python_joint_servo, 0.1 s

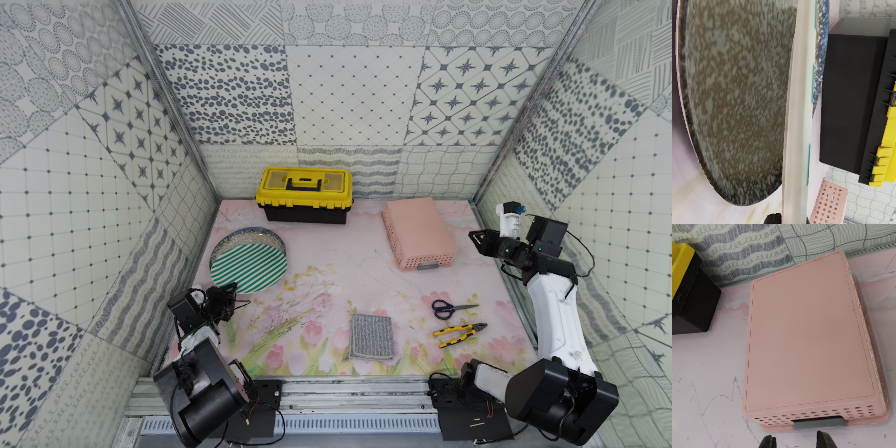R joints -24 67 63 -35 -35 0, 349 -343 262, 80 29 -52, 9 -92 -37, 20. L joints 39 66 14 14 47 -59, 280 374 83, 87 -23 -43, 41 -11 90, 3. Camera -117 60 882, 63 -1 -77, -1 -100 1
right.servo_j([-0.415, 1.172, 1.093, -0.608, -0.619, 0.003])
right.gripper.move(0.020)
left.servo_j([0.680, 1.152, 0.241, 0.248, 0.815, -1.035])
left.gripper.move(0.003)

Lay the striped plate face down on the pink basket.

left.servo_j([0.450, 0.913, 0.458, -0.007, 0.717, -0.853])
left.gripper.move(0.000)
